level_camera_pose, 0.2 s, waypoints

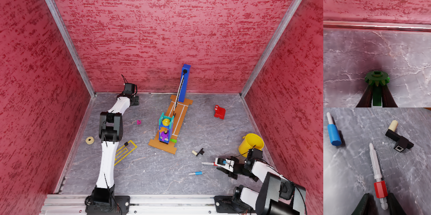R 330 874 310, -57 72 39, 30 -26 92, 27. L -198 863 771, -2 79 62, 100 -1 4, 12. Camera 893, 1 77 64, 100 -1 0
R583719327443572539530474592027 L450716443498579562600499504012

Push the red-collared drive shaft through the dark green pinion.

R583719328443572540530473592000 L450716443498579562600499504000
